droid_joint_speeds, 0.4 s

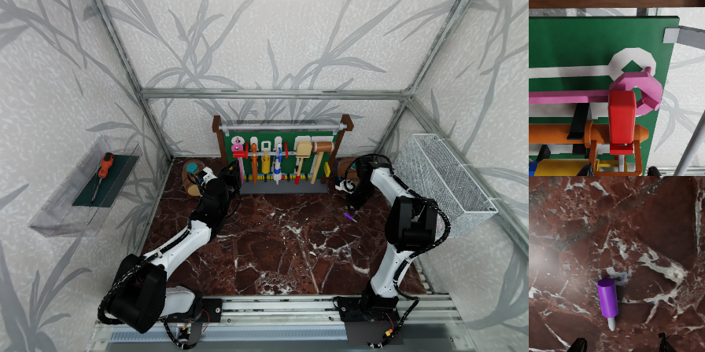R joints -4 112 90 -65 1 -44, 378 -334 84, 4 -3 -100, 65 -76 5, 44. L joints -23 76 45 31 -12 -90, 412 158 300, 98 -21 -1, 1 0 100, 31. Camera -116 67 883, 64 -1 -77, -1 -100 1

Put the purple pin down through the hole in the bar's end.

[0.00, 0.00, 0.00, 0.00, -0.01, -0.01, 0.52, 0.00, 0.00, 0.00, 0.00, 0.00, 0.00, 0.67]
